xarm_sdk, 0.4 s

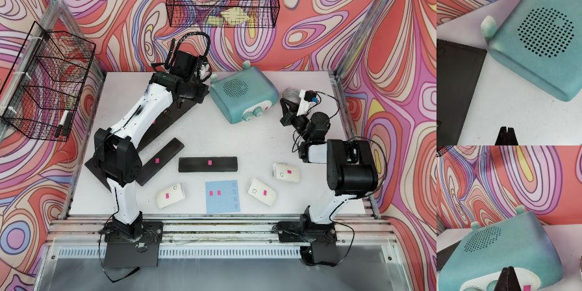R 443 -239 178, 89 46 -3, 42 -83 -36, 0. L 461 71 213, 53 -30 -80, -46 -89 2, 0. Camera -142 -2 945, 46 1 -89, 0 -100 -1
right.set_servo_cartesian([443.0, -238.8, 177.6, -94.2, -68.7, -59.0])
right.set_gripper_position(0)
left.set_servo_cartesian([460.8, 71.2, 212.9, 178.3, -37.1, -26.5])
left.set_gripper_position(0)

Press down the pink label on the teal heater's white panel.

right.set_servo_cartesian([464.3, -234.2, 160.2, -95.3, -66.1, -57.9])
left.set_servo_cartesian([505.1, 5.5, 193.3, 178.6, -43.1, -29.2])
